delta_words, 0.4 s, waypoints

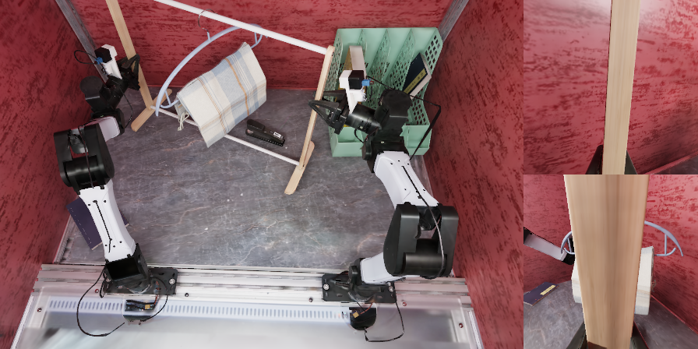R 134 588 532, -88 -2 47, 46 5 88, 27. L -397 677 782, 40 -19 90, 91 -5 -41, 14. Camera 941, 0 88 48, 100 0 0

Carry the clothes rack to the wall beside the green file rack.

R left 4 down 33 near 2 ccw 3 tipright 2 close 5 L right 1 down 31 near 2 tipaway 1 tipleft 2 close 7
